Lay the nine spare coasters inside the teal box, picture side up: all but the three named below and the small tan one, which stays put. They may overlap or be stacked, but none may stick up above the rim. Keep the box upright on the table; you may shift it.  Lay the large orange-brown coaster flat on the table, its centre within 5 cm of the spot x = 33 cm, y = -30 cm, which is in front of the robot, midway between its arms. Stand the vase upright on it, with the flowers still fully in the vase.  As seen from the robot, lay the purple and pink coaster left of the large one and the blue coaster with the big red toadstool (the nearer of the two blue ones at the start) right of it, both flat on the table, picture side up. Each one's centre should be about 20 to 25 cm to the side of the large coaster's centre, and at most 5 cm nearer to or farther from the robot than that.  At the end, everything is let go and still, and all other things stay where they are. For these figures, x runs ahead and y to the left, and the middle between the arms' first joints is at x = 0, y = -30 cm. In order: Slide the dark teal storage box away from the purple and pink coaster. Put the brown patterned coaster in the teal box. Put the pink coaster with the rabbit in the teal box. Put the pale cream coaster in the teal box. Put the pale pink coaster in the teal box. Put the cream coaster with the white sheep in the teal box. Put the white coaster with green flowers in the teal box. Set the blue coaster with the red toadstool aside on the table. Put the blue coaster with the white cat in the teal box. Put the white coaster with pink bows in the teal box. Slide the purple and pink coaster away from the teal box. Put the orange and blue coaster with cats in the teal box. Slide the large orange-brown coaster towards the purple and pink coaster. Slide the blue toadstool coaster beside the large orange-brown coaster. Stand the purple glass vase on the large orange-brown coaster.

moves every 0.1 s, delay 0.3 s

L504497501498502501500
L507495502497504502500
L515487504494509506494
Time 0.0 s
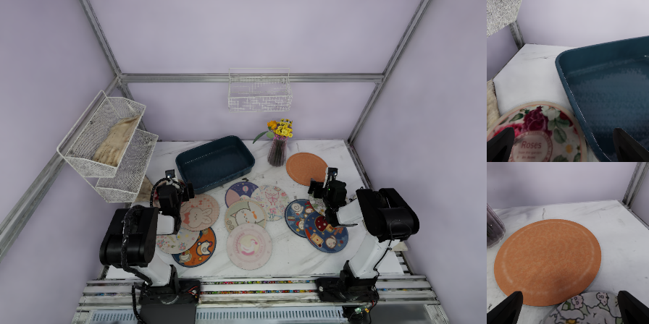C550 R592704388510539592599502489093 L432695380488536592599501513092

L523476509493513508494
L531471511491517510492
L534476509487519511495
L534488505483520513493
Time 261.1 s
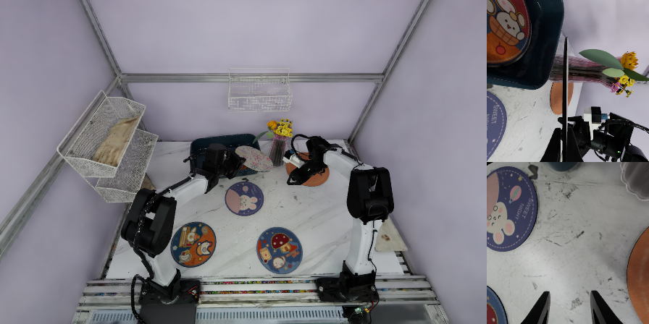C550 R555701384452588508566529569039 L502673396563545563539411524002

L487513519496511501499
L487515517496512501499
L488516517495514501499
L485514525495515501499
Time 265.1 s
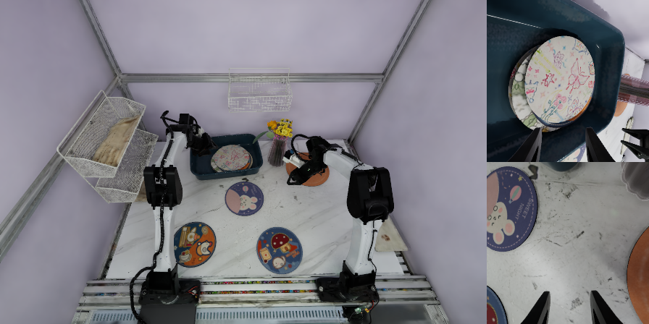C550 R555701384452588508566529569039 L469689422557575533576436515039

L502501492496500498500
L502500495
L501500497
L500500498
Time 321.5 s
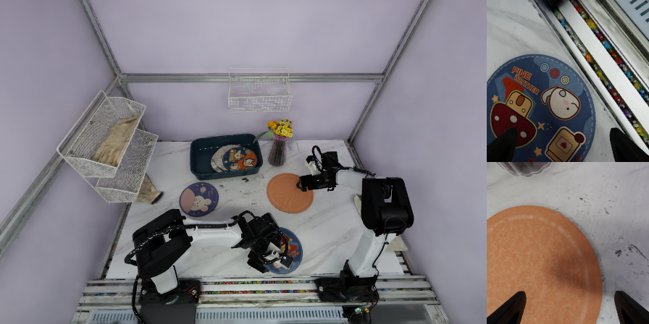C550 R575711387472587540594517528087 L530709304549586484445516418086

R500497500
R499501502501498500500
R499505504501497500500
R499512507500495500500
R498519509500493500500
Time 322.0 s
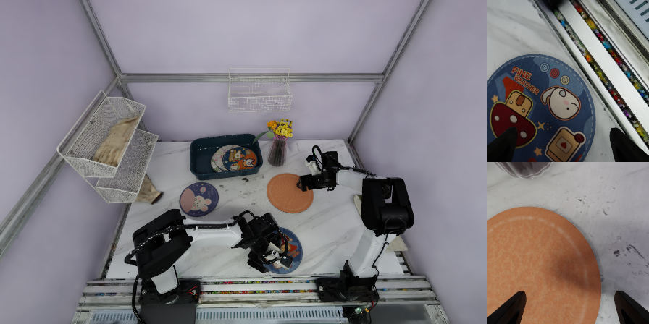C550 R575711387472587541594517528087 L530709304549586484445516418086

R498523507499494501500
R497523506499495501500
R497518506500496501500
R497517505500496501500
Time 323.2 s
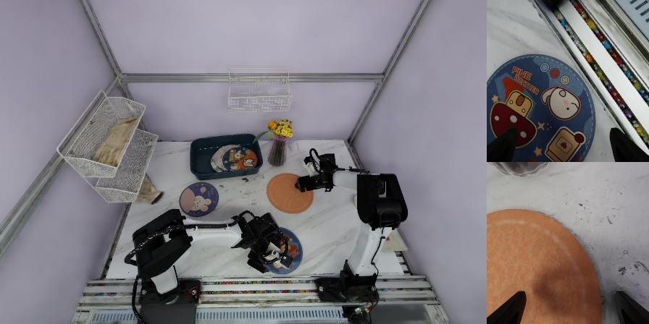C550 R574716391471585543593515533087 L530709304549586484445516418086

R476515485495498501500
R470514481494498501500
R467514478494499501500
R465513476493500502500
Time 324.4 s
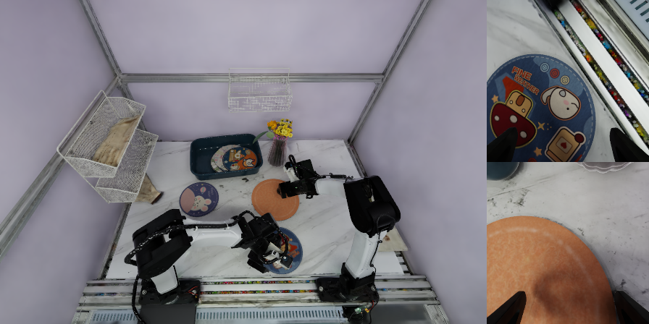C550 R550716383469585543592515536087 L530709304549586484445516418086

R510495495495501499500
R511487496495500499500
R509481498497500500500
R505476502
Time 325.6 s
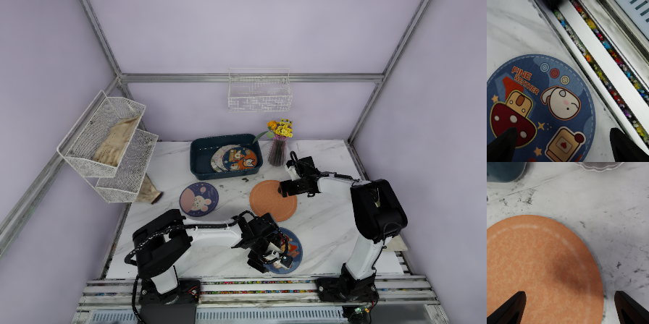C550 R552711381470587540593517533087 L530709304549586484445516418086

hold
R500502499
R500503500
R500502500
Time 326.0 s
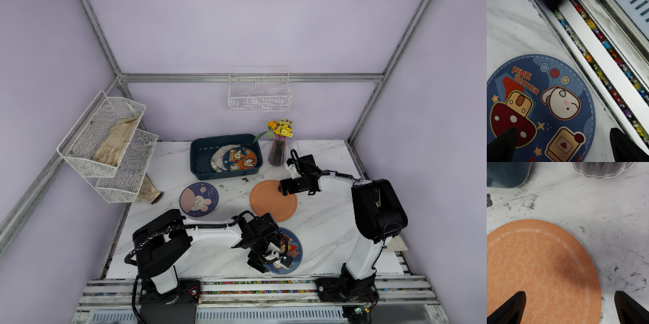C550 R552709382469586540592517534087 L530709304549586484445516418086

R500502500
R500502500
hold
R500502500
R500502500
R502505497499503500500
R504509493499507500500
R506514487499512500500
R510520481499516499500
R508517484500514499500
R504508493503511500500
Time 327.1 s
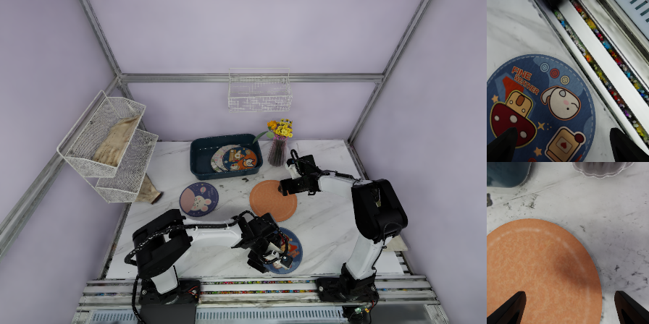C550 R553711381470587540593518531087 L530709304549586484445516418086

R502504500504508501500
R502508498503505500500
R501512496502503500500
R501516494
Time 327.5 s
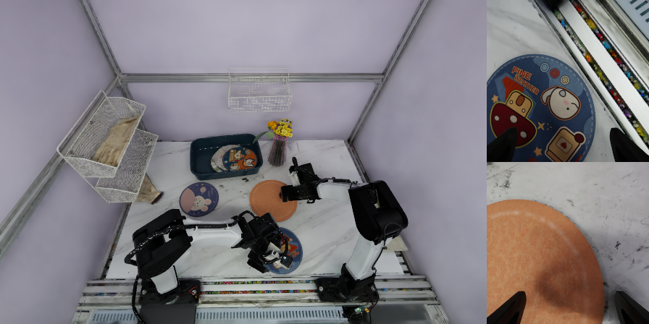C550 R554716377475587542596517522087 L530709304549586484445516418086

R501517493
R502518491497502499500
R503518490496502498500
R503518488496502498500
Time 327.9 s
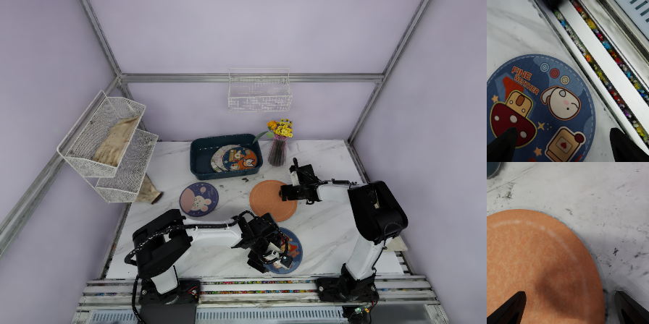C550 R554716379474585547596517521087 L530709304549586484445516418086

R499517486495502498500
R495517485495502498500
R486516483495502498500
R479516482495502499500
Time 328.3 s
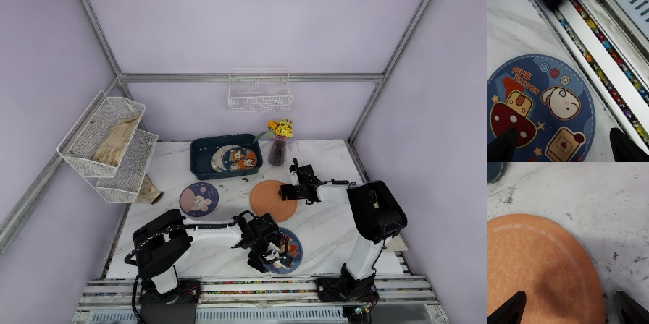C550 R554716380475584548596517521087 L530709304549586484445516418086

R472515480494502499500
R469514481494502499500
R467513481494502500500
R468513481494503499500
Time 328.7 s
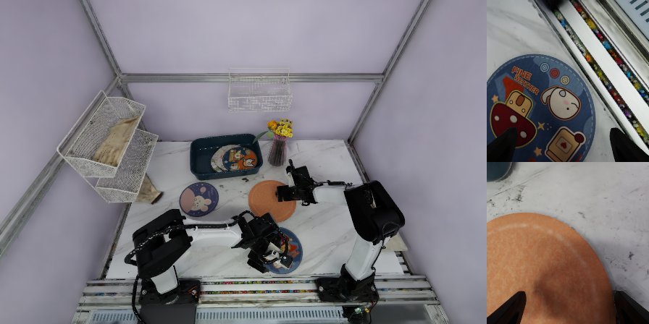C550 R549716378476584548596516521087 L530709304549586484445516418086

R469512482494504499500
R469512482494504499500
R470511483494504499500
R471510483494504499500
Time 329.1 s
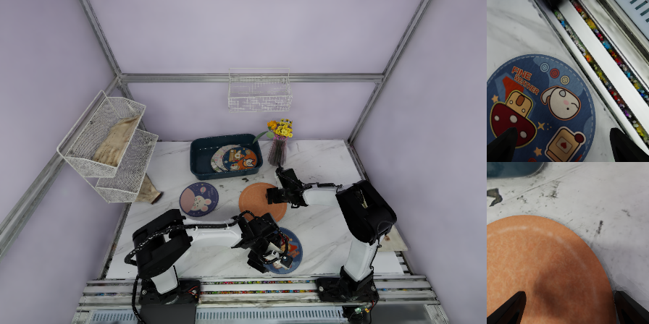C550 R536716376475584548596516523087 L530709304549586484445516418086

R480510486495504499500
R487510488495503498500
R501507491496503498500
R508504494496503498500
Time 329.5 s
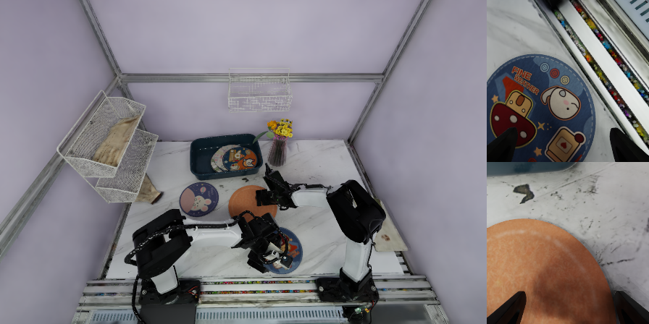C550 R525716373475585547596517522087 L530709304549586484445516418086

R512497494497503498500
R514490494497502498500
R514482494497502498500
R512475496
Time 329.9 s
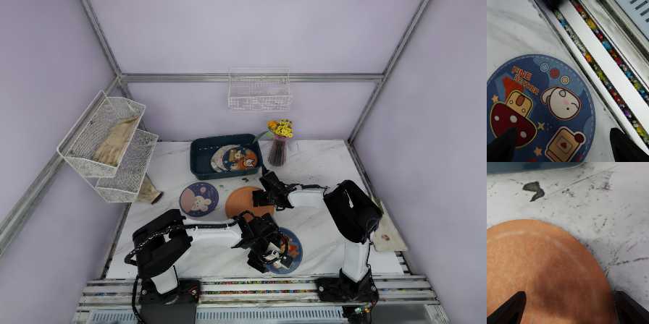C550 R523716372475585546596517522087 L530709304549586484445516418086

R506476498
R502481500
R502488499
R503492498
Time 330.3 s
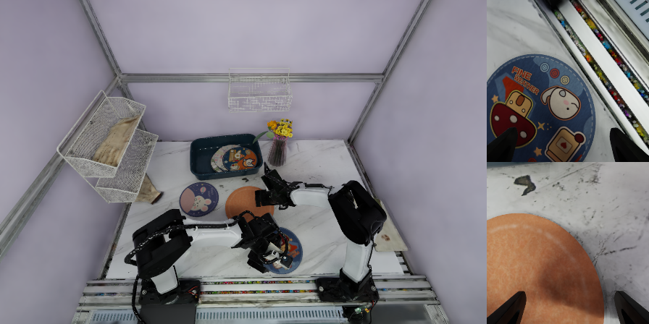C550 R526713371477587543597516520087 L530709304549586484445516418086

R502491499
R502491500
R501491501
R501494501
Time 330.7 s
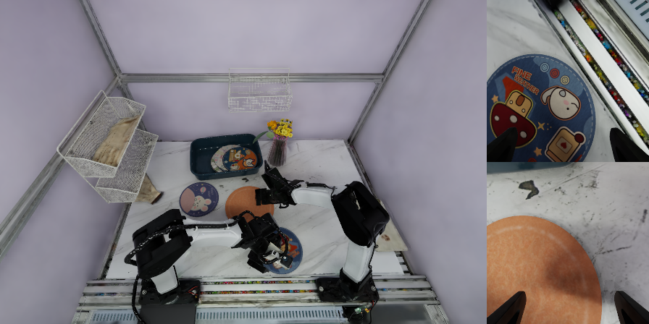C550 R527712371477588542597516520087 L530709304549586484445516418086

R501498500
hold
R502501500
R502501500
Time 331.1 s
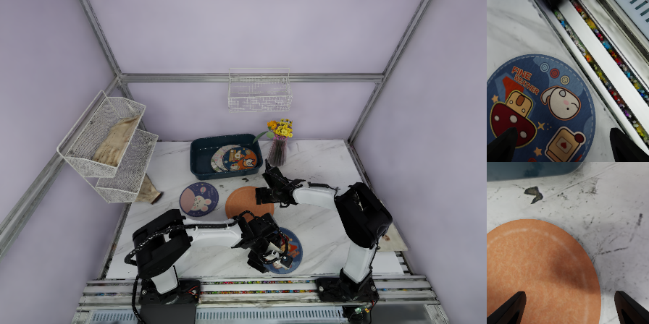C550 R526710371476587544597517520087 L530709304549586484445516418086

hold
hold
hold
hold
R511499498 L497499505500498500500
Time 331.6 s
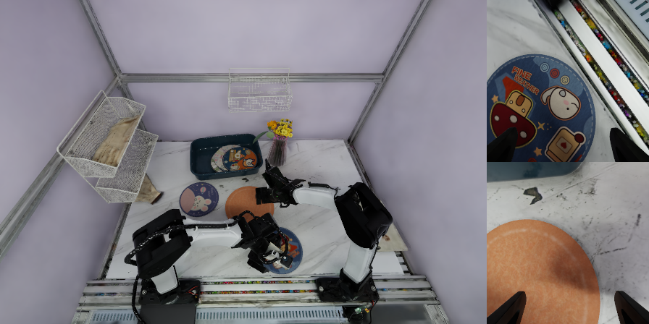C550 R527710371477587544597516519087 L530709304549586484445516418086

R521497497500501499500 L494499510500496500500
R534495496501502498491 L491497516500494500500
R540493495501502497491 L488496522500492500500
R543494494501502497495 L486494524500490500500
R529498495 L489494515501493500500
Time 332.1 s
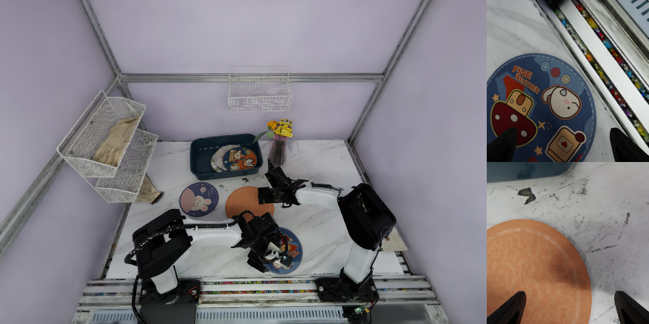C550 R532708371478586545597516517083 L529709306549586485447516417086

R528499494500500497492 L489493514501493500500
R531500493500499497492 L488494517500492500500
R540498491500500496500 L485494523500490500500
R530498494 L488495518500492501500
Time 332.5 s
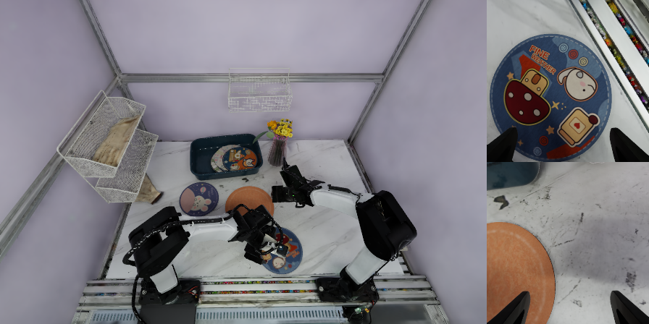C550 R544705371482586549598513513075 L526708312550586489453516413086

R528498494500499498492 L488495516500492501500
R529500493499498498492 L488494517500492501500
R538500490499499497500 L486492524501490500500
R528500493 L489492519501492500500
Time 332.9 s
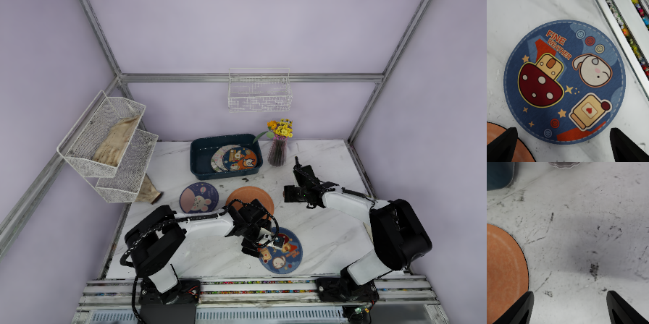C550 R556702370486585551599510510068 L523707317550586492460515410086

R526499493499498498492 L490491518502492499500
R528500492499498498492 L490491520502491499500
R536500491499499498500 L488490525502489500500
R527501492 L490492520501491500500
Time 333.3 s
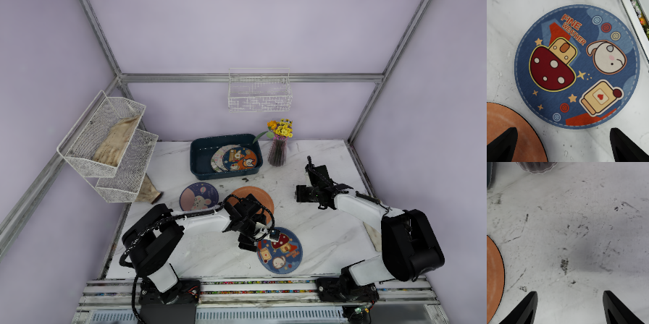C550 R567700368490584553600507507062 L520707323550586496467515407086

R524500493499497499492 L491491520501492500500
R526501492498497499492 L491489522502491499500
R534500491498498499500 L490488527502490499500
R524501492 L494488522502492499500
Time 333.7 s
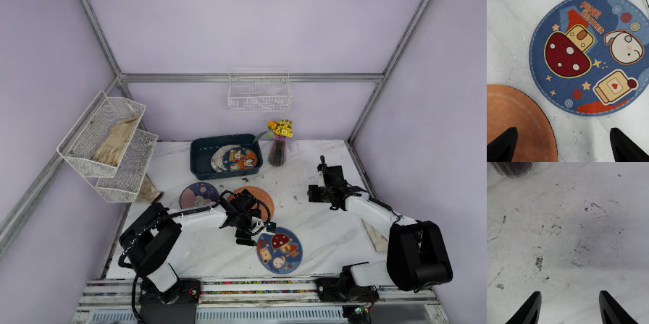C550 R579697367495584555600504504053 L516706328550587500475514404086

R522501492499496499493 L494487523503492499500
R522501492498496499493 L494488522502492499500
R526501492499497500500 L491489524502491500500
R523500493499498500500 L492489523502491500500
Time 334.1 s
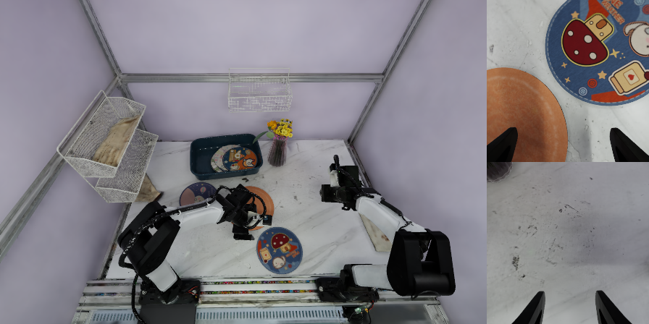C550 R590695366498583556600501501046 L513705334550586504482514403086

R515500495499496500500 L494496519502492500500
R510501497499496501500 L495502516502494500500
R507500498500496501500 L496505515502495500500
R505499500500496502500 L496507514502495500500
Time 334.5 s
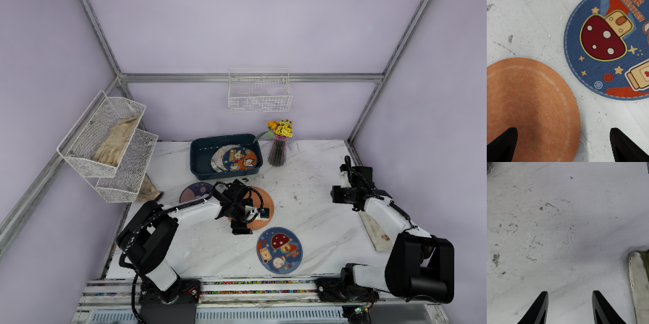C550 R601694364502583555600499498043 L511704339550586508490515402086

R501499501501496502500 L497508511501496500500
R498499502501496502500 L497510508500497501500
R496498503501496502500 L497512505
R495499503501497502500 L497514504
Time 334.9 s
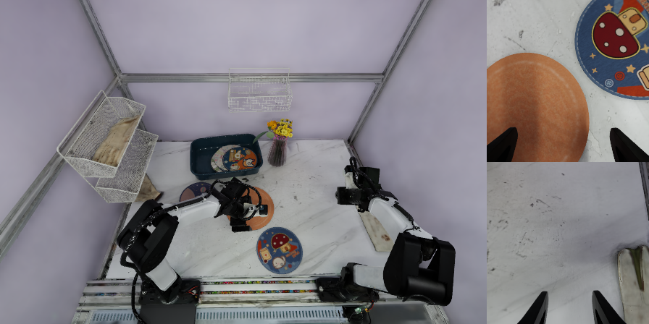C550 R604695363502584555600498498043 L510704342550586510493516402086

R496499503501497502500 L497515503
R496499503501498503500 L498512504
R497499503501498502500 L498509504
R498499503 L498506504
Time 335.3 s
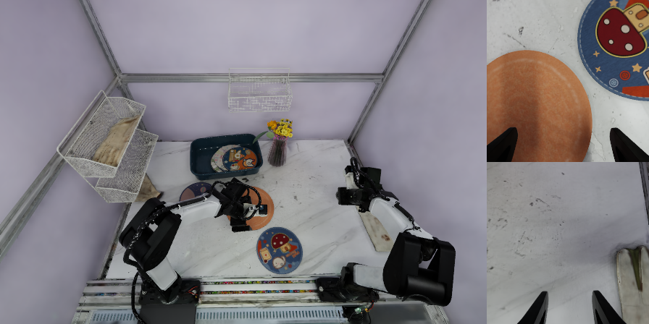C550 R604695363502584555600498500043 L510707342550586510493516401086

R499499502 L498505504
R500499502 L497505503
R500499502 L497505503
R501499502 L497505503
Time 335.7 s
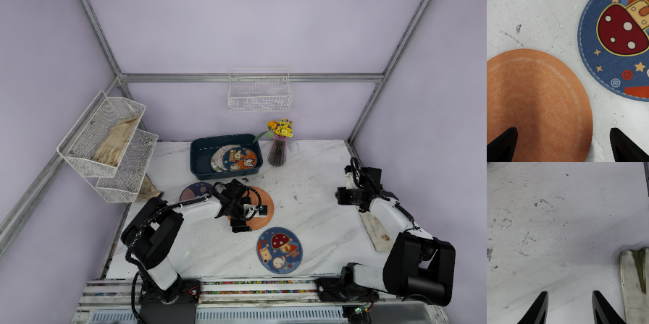C550 R603694363499583555600500501043 L510707343550586510493516401086

R501499502 L498504502
L499502501
hold
hold
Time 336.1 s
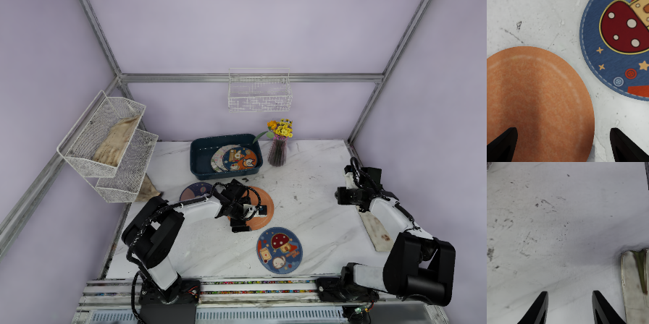C550 R603694363499583556600500502043 L510709343549586511495516401086

hold
hold
hold
hold
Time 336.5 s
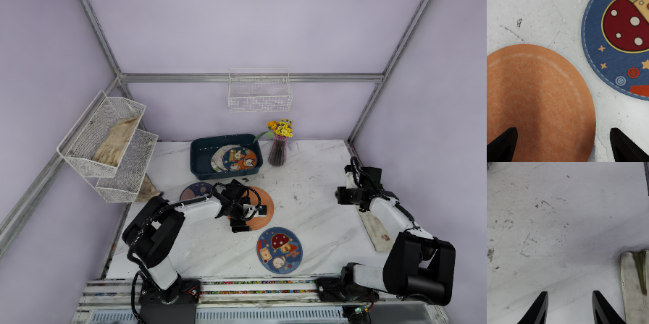C550 R603694363499583555600500502043 L509709344549586511495516401086

L500504499
L500509499
L500514499
L501518500
L502516501
L503513503
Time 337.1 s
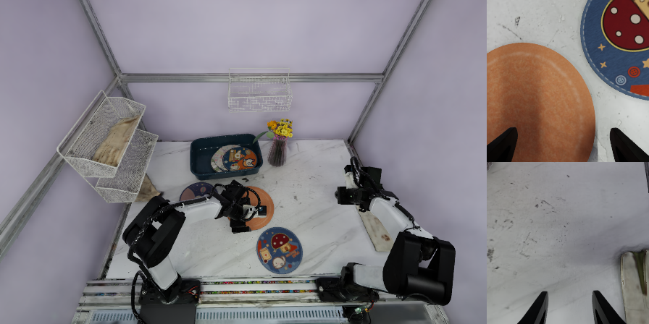C550 R603694363499583555600500502042 L509711343549587511495515401086

L503509504
L503507504
L502506503
L500505502
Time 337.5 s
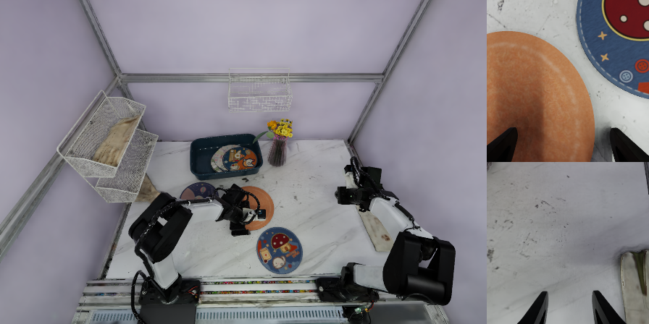C550 R603694363499583555600500502042 L509716343549587510495515401086

L499505507
L498505512
L499505521
L499505526
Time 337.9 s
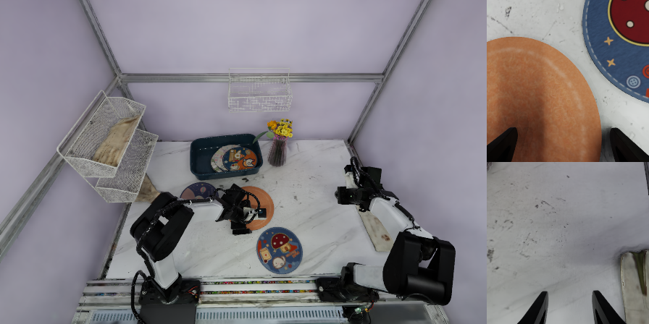C550 R603694363499583556600500502042 L510716344551585511495516401086

L498503520502501503500
L496502512502501503500
L495499500502501504500
L496495496502501504500
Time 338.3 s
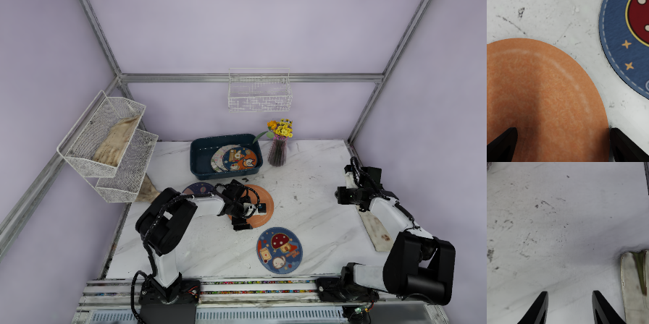C550 R603694363499583555600500502042 L511716349552584510497514401086

L496485492502502504500
L497475488502502504500
L503472477501506503500
L513471467502511501500
L516477466501512500500
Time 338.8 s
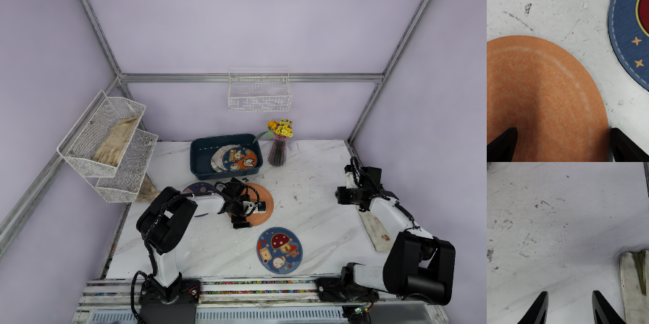C550 R603694363499583555600500502042 L509715350550586511497514401086

L516482463501513500500
L516486460500514500500
L517487455501516500500
L512489466501512500500
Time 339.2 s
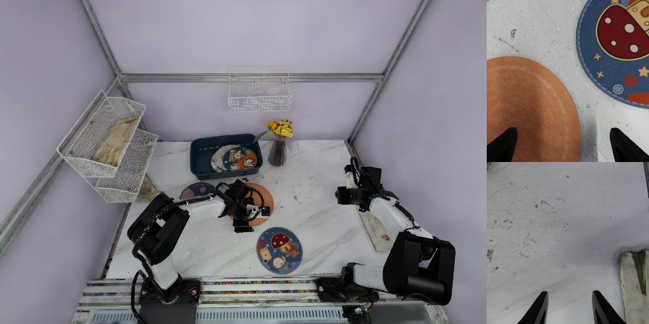C550 R603694363499583555600500502042 L514709341550586507488515402086

L512488467501512499500
L514487465501513499500
L517486458501515499500
L513487466501513499500
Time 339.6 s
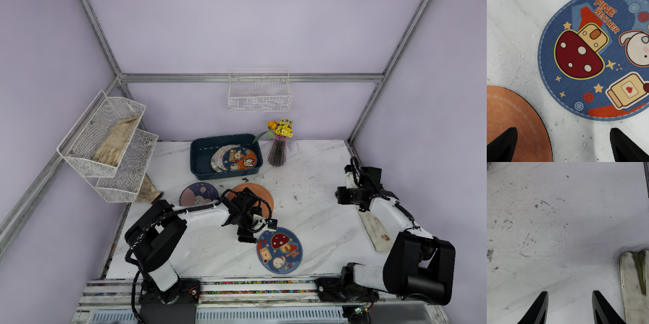C550 R603694363499583555600500502042 L519707329550586501476515404086

L513487467501512499500
L513487467501512499500
L515485465501513498500
L515484468502512498500
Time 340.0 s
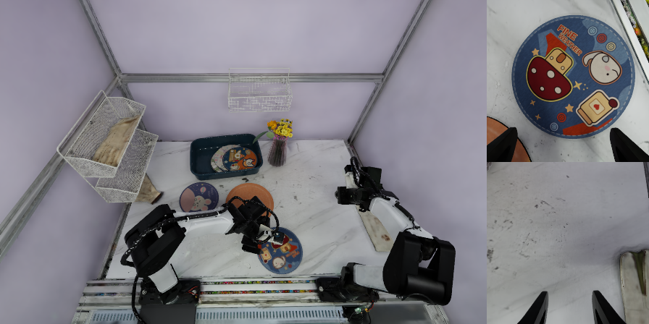C550 R603694363499583555600500502042 L523706319549587494464514408086

L513488477502509497500
L513490483502507497500
L512492486502506497500
L512494488502506496500
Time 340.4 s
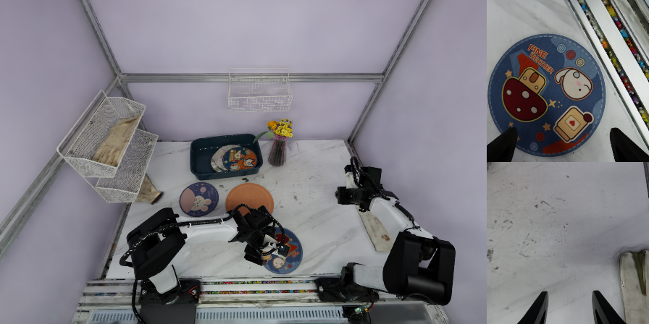C550 R603694363499583555600500502042 L526707309547587488453513413086

L511495491502505497500
L509499494502504497500
L506503496501503498500
L505506497
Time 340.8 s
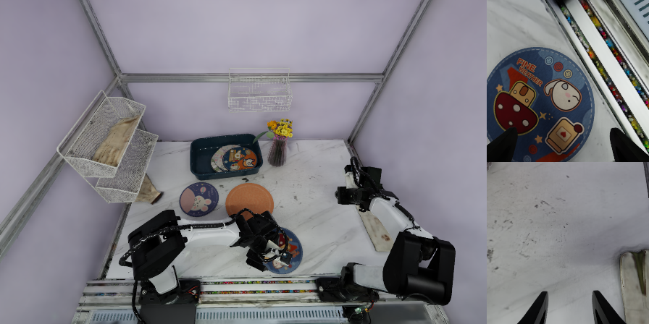C550 R603694363499583555600500502042 L528706305548587486450514415086

L503508497
L502507496
L502503496
L502501497
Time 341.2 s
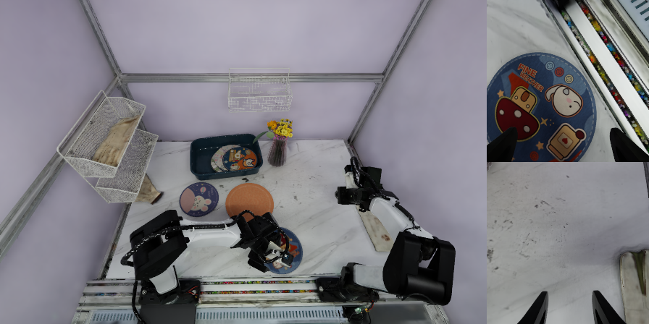C550 R603694363499583555600500502042 L529708305549586486449515415086

L503499497
L502500497
L502500496
L502500496
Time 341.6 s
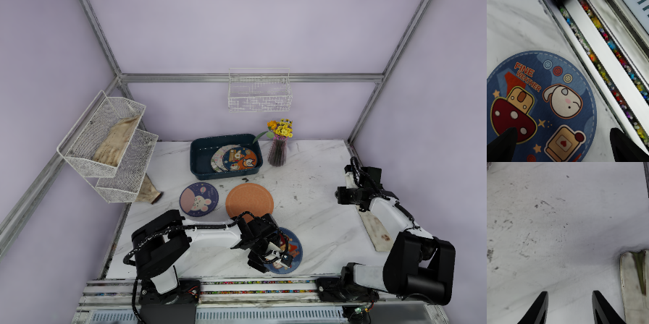C550 R603694363499583555600500502042 L529709305549586487449516415086

L501500496
L501500497
hold
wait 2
L501504498
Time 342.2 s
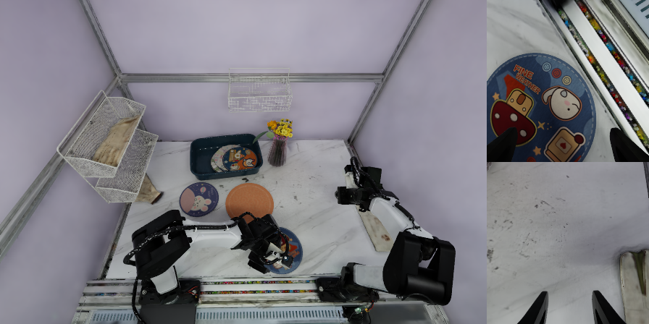C550 R603694363499583555600500502042 L530709304549586486448516416086

L502509497
L502515497500499500500
L502518497
L503515500
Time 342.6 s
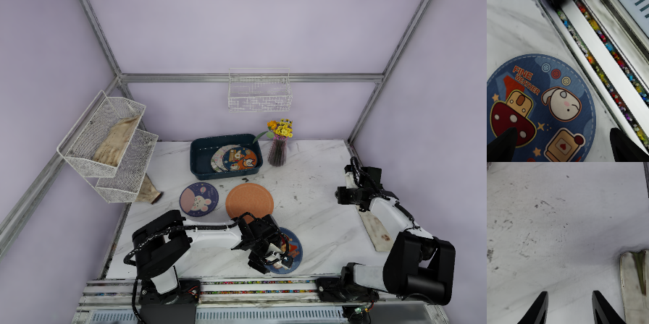C550 R603694363499583555600500502042 L530710304549586486447516417086

L504511503500497499500
L504508505501497499500
L503508504500497499500
L501506504500497499500
